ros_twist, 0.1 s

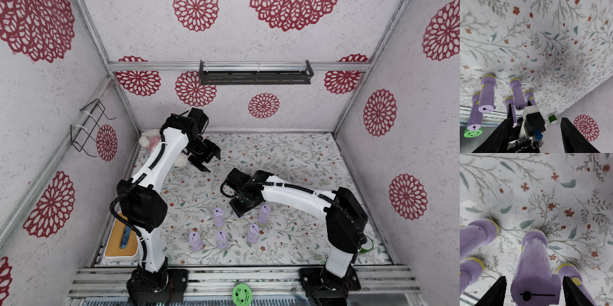R 240 -1 107, 18 12 -98, 55 -83 0, 59. L 354 112 241, 7 -42 -90, 69 -63 35, 58. Camera -131 53 888, 64 -1 -77, -1 -100 0

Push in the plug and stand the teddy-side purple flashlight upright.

right_twist: {linear: {x: -0.010, y: -0.001, z: 0.206}, angular: {x: 0.03, y: -0.03, z: 0.00}}
right_gripper: {position: 0.059}
left_twist: {linear: {x: 0.000, y: 0.000, z: 0.000}, angular: {x: 0.00, y: 0.00, z: 0.00}}
left_gripper: {position: 0.059}
